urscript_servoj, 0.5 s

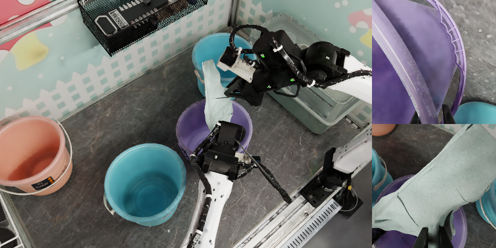R joints 30 82 95 -60 -1 0, 322 -112 316, 60 37 -71, 52 -85 -1, 9. L joints -56 92 79 -49 -9 77, 248 -4 164, 40 -30 -87, -67 55 -50, 13. Camera 7 286 962, 41 -32 -86, -62 -79 0
servoj([0.5298, 1.4251, 1.6642, -1.0389, -0.0233, -0.0014]) # right
rq_move(231) # right
servoj([-0.9730, 1.6038, 1.3789, -0.8552, -0.1577, 1.3370]) # left
rq_move(220) # left

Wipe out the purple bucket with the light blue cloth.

servoj([0.5495, 1.4419, 1.4313, -0.9229, -0.0209, -0.0084]) # right
rq_move(255) # right
servoj([-0.9778, 1.5997, 1.3503, -0.7708, -0.1548, 1.3505]) # left
rq_move(255) # left
